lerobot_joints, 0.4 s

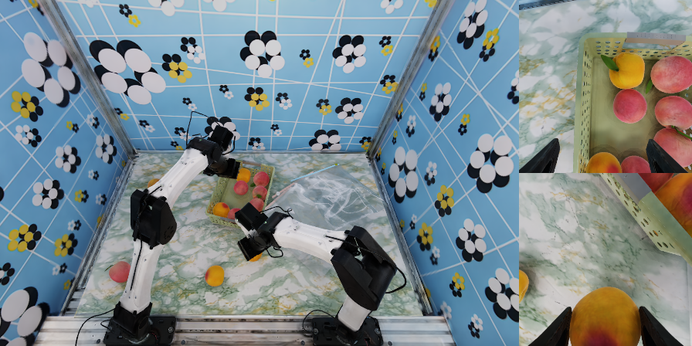R joints 49 97 63 -36 -1 13, 237 -20 73, 19 27 -95, 60 -79 -10, 60. L joints -25 134 132 -64 -4 -13, 504 86 147, 39 -10 -91, -20 -98 3, 81. Camera -118 -50 904, 63 1 -77, 1 -100 0
{"right_j1.pos": 49.3, "right_j2.pos": 97.4, "right_j3.pos": 62.9, "right_j4.pos": -36.3, "right_j5.pos": -1.5, "right_j6.pos": 13.3, "right_grip.pos": 65, "left_j1.pos": -25.0, "left_j2.pos": 133.8, "left_j3.pos": 131.8, "left_j4.pos": -63.6, "left_j5.pos": -4.2, "left_j6.pos": -13.2, "left_grip.pos": 88}

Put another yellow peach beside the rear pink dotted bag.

{"right_j1.pos": 49.3, "right_j2.pos": 99.7, "right_j3.pos": 56.8, "right_j4.pos": -25.0, "right_j5.pos": -0.1, "right_j6.pos": 14.3, "right_grip.pos": 63, "left_j1.pos": -28.1, "left_j2.pos": 139.5, "left_j3.pos": 133.3, "left_j4.pos": -60.5, "left_j5.pos": -3.3, "left_j6.pos": -10.2, "left_grip.pos": 89}
